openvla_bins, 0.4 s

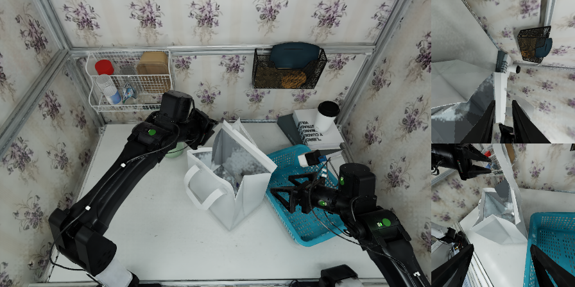R 191 116 695, -71 -17 68, 70 -24 67, 88. L -9 -49 758, 60 -13 79, 42 -79 -45, 23. Camera 886, 0 -65 -76

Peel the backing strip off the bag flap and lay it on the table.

128 128 128 128 128 129 255 138 135 154 130 131 131 66
